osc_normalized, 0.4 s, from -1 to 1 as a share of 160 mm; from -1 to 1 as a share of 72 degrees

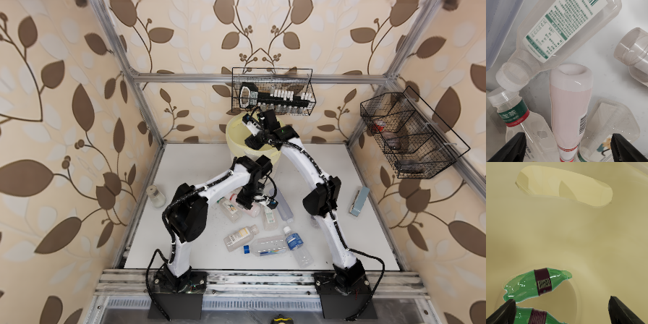R 548 23 235, 65 38 -66, 66 -71 25, 78. L 289 35 119, 5 -5 -100, -84 53 -7, 73. Camera -126 65 883, 63 0 -77, 1 -100 0

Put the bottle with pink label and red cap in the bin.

[-0.001, 0.000, -0.001, 0.000, 0.000, 0.000, -0.66, 0.004, 0.001, 0.000, -0.005, -0.002, 0.001, -0.57]
